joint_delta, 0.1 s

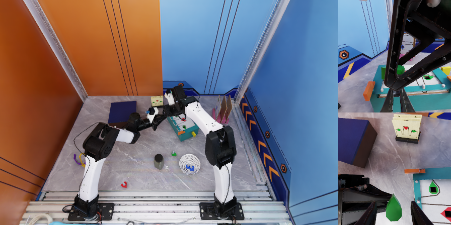R joints 24 119 108 -43 -12 7, 478 -53 171, 45 42 -79, 42 -88 -23, 47. L joints -25 131 71 62 41 3, 472 -30 134, 42 -91 2, -90 -42 -9, 9. Camera -134 -58 879, 65 0 -76, 0 -100 0

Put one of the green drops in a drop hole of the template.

R500500500500500500492 L500500500500500500491
